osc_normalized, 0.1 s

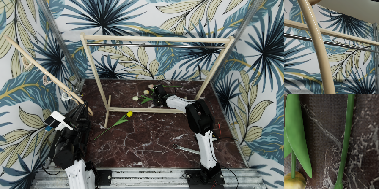R 520 -65 38, 63 14 -76, -74 -17 -65, 27. L 194 268 436, 69 -44 58, -56 -83 4, 7. Camera -109 60 881, 62 -2 -79, -1 -100 2

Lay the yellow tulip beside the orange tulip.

[-0.062, 0.072, 0.035, -0.143, -0.022, 0.207, 0.38, 0.000, 0.000, 0.000, 0.000, 0.000, 0.000, 1.00]
